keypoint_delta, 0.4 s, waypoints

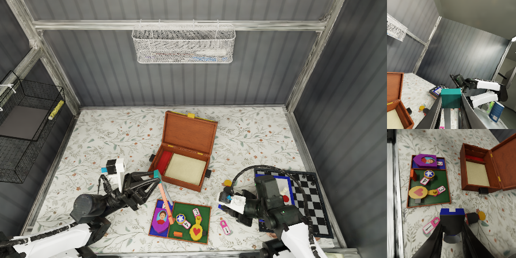R 116 777 290, -65 68 34, 29 -20 94, 33. L -112 589 301, 87 -38 33, 15 -43 -89, 31. Camera 882, 0 77 63, 100 0 0

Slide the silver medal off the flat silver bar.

R494502517577544517572564450 L500499500496513527505486472
